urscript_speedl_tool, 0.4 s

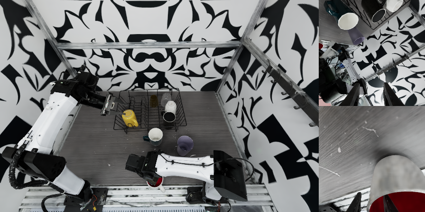R -52 730 136, -11 99 5, 86 12 -49, 34. L -158 469 356, 87 49 2, 29 -53 80, 34. Camera 802, 0 78 62, 100 -1 0

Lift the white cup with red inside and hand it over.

speedl(in_tool([0.001, 0.001, 0.002, 0.00, 0.00, 0.00]), a=5) # right
rq_move(164) # right
speedl(in_tool([0.000, 0.000, 0.000, 0.00, 0.00, 0.00]), a=5) # left
rq_move(164) # left
